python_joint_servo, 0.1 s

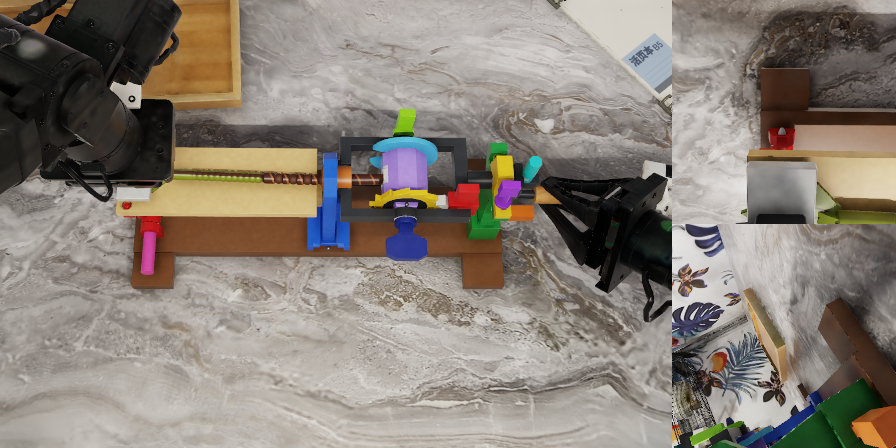R joints -11 89 23 27 -55 80, 324 -229 80, 61 71 -36, -50 0 -86, 16. L joints -27 96 80 -61 -6 -27, 325 160 137, 25 0 -97, 1 -100 1, 21. Camera -4 -6 834, 36 -2 -93, 1 -100 3
right.servo_j([-0.189, 1.547, 0.398, 0.478, -0.959, 1.389])
right.gripper.move(0.016)
left.servo_j([-0.465, 1.681, 1.399, -1.063, -0.108, -0.464])
left.gripper.move(0.021)

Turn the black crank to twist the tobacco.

right.servo_j([-0.198, 1.521, 0.385, 0.457, -0.965, 1.380])
right.gripper.move(0.014)
left.servo_j([-0.466, 1.697, 1.370, -1.036, -0.109, -0.467])
left.gripper.move(0.000)
